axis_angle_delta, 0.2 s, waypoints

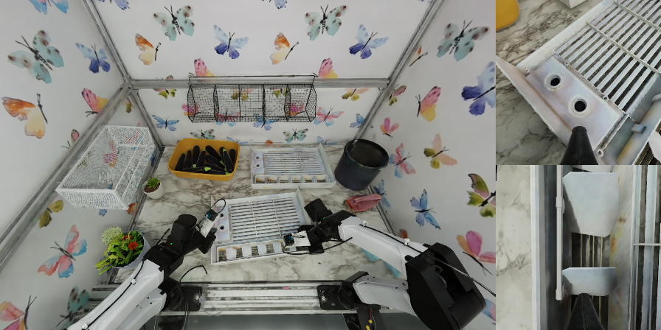R 163 -160 28, -6 39 -92, 99 15 0, 0. L 213 175 71, 56 -46 -69, -63 -77 0, 0. Camera -53 42 802, 63 0 -77, -1 -100 0

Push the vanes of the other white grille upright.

right position: 0.4 0.4 -0.2; rotation: -0.08 -0.11 -0.99 1.6
left position: -0.4 0.4 -0.6; rotation: 0.54 0.84 0.04 2.2
